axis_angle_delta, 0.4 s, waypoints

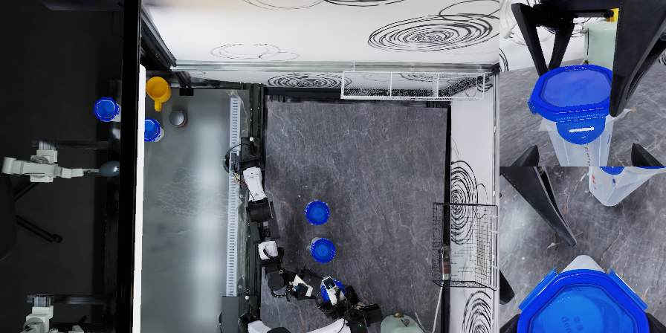R 312 -161 149, -18 29 -94, 86 52 -1, 86. L 252 -147 120, 95 -30 -10, -31 -95 -5, 73. Camera 23 256 2016, -1 2 -100, 100 2 -1

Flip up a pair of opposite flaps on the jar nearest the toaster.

right position: 0.0 0.0 -0.3; rotation: 0.07 1.00 0.00 0.4; gripper: 8.3
left position: 1.0 -0.2 0.0; rotation: -0.39 -0.25 0.89 1.7; gripper: 7.3
